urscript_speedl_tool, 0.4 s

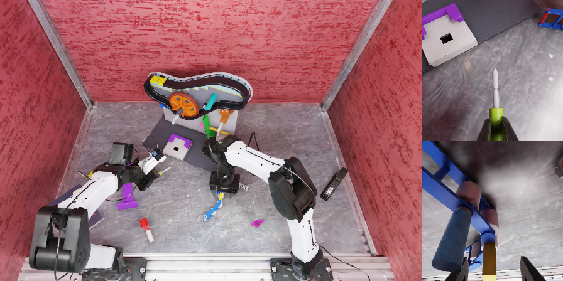R 68 897 375, -3 96 -27, 99 -1 -16, 51. L -181 869 442, 50 77 39, 62 -1 -78, 12. Camera 962, 2 82 57, 100 -3 0

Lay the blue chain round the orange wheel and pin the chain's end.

speedl(in_tool([0.000, 0.000, 0.017, 0.00, -0.01, -0.01]), a=5) # right
rq_move(112) # right
speedl(in_tool([0.000, 0.000, 0.000, 0.00, 0.00, 0.00]), a=5) # left
rq_move(255) # left
